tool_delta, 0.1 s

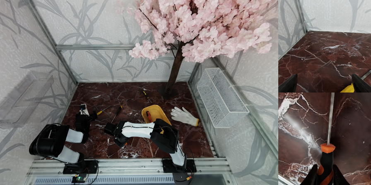R -112 852 272, -6 100 7, 62 -2 78, 24. L -391 786 481, -23 24 94, 97 3 23, 92. Camera 884, 0 77 64, 100 0 0

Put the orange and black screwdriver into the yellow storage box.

R478537430500503508476 L507529496496483508479
